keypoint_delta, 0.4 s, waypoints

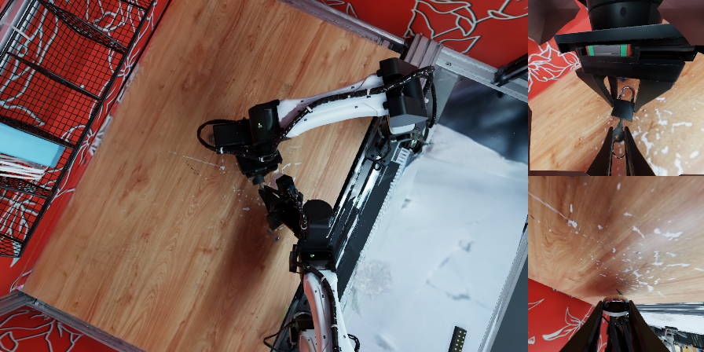R -16 780 66, -6 90 -44, 93 21 30, 32. L 5 776 21, -64 48 60, 77 37 52, 15. Camera 872, 0 100 8, 100 0 0

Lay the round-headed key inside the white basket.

R492497527514510525455498504 L500504497486491495495494497
